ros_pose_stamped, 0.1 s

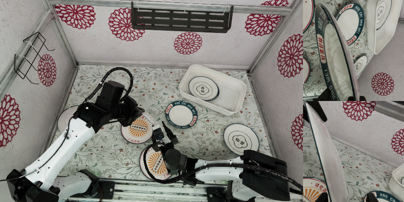R 227 22 196, 94 34 -4, 34 -89 29, 37. L 261 97 255, 41 -63 -65, 55 -40 74, 5. Camera -117 49 900, 56 1 -83, 5 -100 2
right_pose: {position: {x: 0.2266, y: 0.0220, z: 0.1962}, orientation: {x: -0.683, y: -0.229, z: -0.694, w: 0.020}}
right_gripper: {position: 0.0371}
left_pose: {position: {x: 0.2610, y: 0.0974, z: 0.2552}, orientation: {x: 0.834, y: 0.361, z: 0.070, w: 0.410}}
left_gripper: {position: 0.0045}

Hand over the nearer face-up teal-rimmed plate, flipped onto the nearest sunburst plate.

right_pose: {position: {x: 0.2076, y: 0.0096, z: 0.1846}, orientation: {x: -0.691, y: -0.240, z: -0.681, w: -0.001}}
right_gripper: {position: 0.0382}
left_pose: {position: {x: 0.2264, y: 0.0862, z: 0.2595}, orientation: {x: 0.844, y: 0.295, z: 0.065, w: 0.444}}
left_gripper: {position: 0.0000}
